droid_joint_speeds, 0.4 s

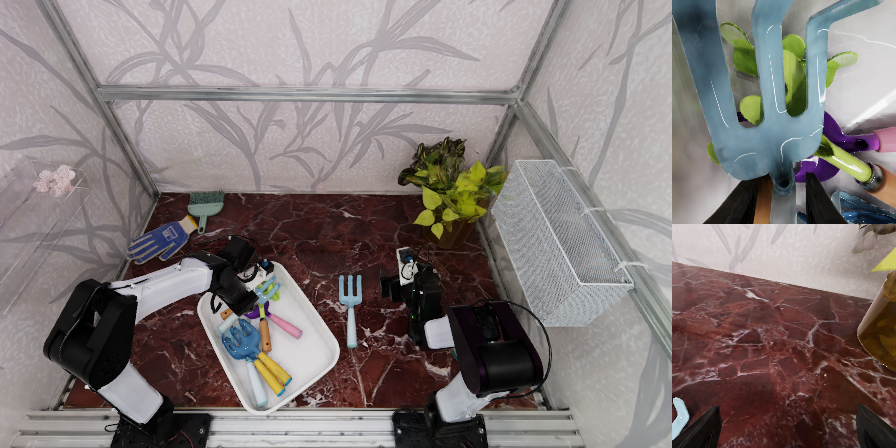R joints 7 91 19 51 -2 -8, 377 -252 82, 92 16 -36, 21 -97 11, 94. L joints -25 95 58 -41 1 19, 293 165 42, 17 -10 -98, -69 -72 -5, 35. Camera -135 -66 884, 64 -1 -77, 0 -100 1

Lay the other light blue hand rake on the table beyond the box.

[0.00, 0.00, 0.00, 0.00, 0.00, 0.00, 0.00, 0.00, 0.00, 0.00, 0.00, 0.00, 0.00, 0.67]
